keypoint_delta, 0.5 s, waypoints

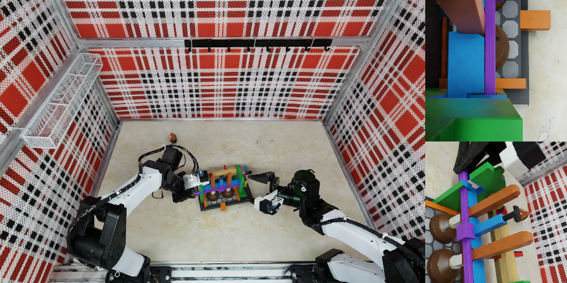R 136 709 369, -90 26 36, 1 -79 61, 78. L -78 789 390, 49 87 10, 22 -1 -98, 15. Camera 886, 0 77 64, 100 0 0

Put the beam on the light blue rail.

R500500500500504497500496503 L499500499504500483495500521
